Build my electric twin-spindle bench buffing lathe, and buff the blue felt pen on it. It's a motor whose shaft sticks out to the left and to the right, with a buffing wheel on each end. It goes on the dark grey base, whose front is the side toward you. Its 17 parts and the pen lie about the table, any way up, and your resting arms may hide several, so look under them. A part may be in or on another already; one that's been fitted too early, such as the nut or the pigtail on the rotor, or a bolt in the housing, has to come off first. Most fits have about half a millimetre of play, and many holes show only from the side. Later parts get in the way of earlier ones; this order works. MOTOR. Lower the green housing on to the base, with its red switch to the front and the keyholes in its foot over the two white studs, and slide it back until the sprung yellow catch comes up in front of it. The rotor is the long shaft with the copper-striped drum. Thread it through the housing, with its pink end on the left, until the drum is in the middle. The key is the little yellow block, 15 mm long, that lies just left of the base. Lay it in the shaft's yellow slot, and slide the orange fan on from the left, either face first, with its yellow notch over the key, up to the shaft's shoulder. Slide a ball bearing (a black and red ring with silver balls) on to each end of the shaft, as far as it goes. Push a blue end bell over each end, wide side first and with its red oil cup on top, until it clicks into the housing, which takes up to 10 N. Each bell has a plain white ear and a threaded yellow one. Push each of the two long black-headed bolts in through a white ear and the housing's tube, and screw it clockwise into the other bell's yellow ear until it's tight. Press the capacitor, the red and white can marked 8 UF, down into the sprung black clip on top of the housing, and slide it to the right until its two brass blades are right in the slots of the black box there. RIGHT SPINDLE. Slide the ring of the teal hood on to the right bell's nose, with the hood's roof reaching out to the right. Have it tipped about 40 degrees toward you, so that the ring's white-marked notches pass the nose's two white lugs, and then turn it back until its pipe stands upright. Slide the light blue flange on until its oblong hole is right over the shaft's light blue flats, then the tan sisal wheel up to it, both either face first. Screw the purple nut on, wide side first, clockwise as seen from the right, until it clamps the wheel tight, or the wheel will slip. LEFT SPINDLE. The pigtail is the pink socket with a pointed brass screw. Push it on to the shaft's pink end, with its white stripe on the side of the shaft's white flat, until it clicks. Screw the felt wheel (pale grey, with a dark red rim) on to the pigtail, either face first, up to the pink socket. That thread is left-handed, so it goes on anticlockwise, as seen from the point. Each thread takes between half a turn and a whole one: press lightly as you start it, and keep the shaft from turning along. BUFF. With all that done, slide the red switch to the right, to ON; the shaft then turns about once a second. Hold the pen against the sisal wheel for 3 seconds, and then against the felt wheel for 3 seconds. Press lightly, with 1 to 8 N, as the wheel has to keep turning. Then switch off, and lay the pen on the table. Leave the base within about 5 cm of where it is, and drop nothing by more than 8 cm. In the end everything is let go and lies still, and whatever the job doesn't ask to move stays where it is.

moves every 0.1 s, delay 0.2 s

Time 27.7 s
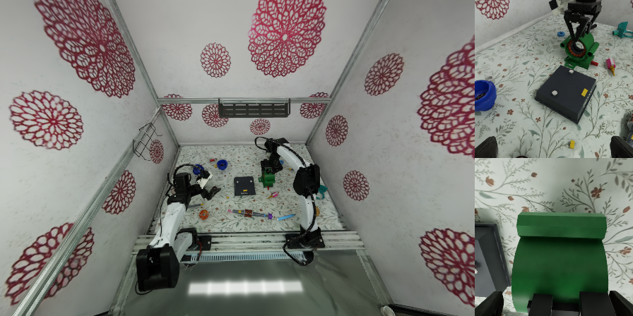C550 R549697380492599493599508506085 L465676347575537554558500419093

R501497508507500499500
R500495511512501498500
R501495510518501497500
R501488508524501497500
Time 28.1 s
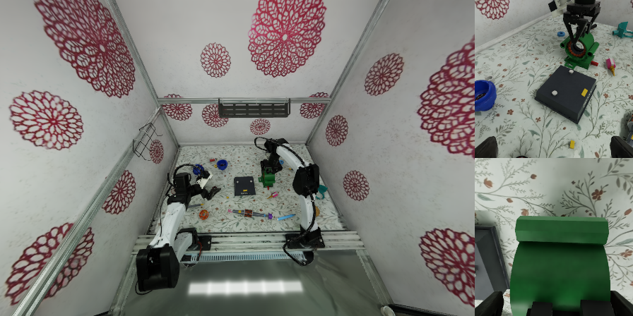C550 R549700381493600495599508507085 L465676347575537554558500419093

R499479508530501498500
R497475512534501499500
R496478512531501500500
R496484510527501500500
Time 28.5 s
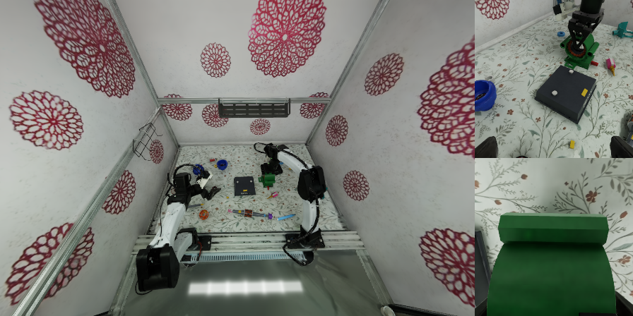C550 R550701378497599511600502509085 L465676347575537554558500419093

R497485513520502500500
R497485513515502501500
R498483514512502501500
R499484510509502501500
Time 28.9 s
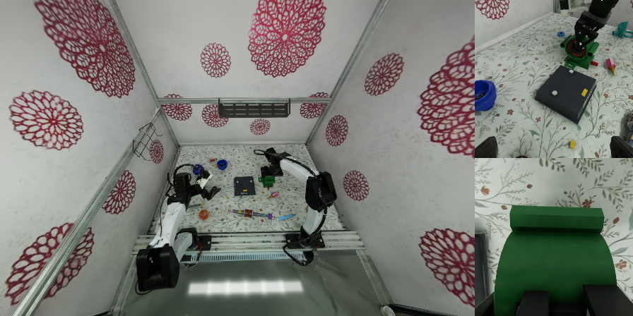C550 R549701378497597526599500510085 L465676347575537554558500419093

R500485507508502501500
R500485506507502501500
R500486504506502501500
R499490503504501501500
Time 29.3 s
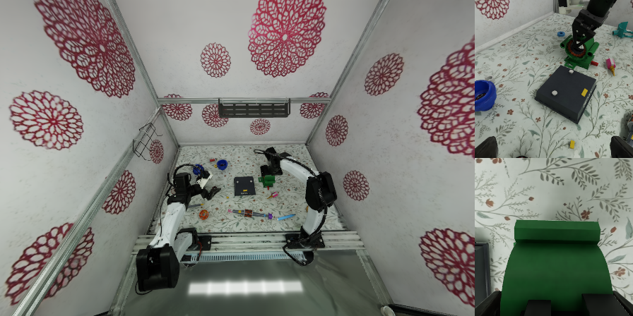C550 R549700380497595530600500509085 L465676347575537554558500419093

R499496501
hold
R500502499
hold
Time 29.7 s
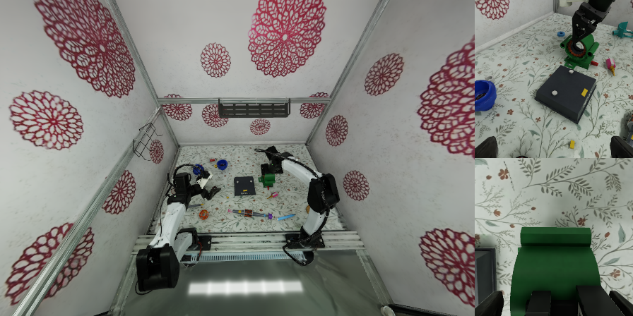C550 R549697380497594534600501508085 L465676347575537554558500419093

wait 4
R500501500500500500460
R500502500500500500460
R500501500500500500460
R499501500500500500460
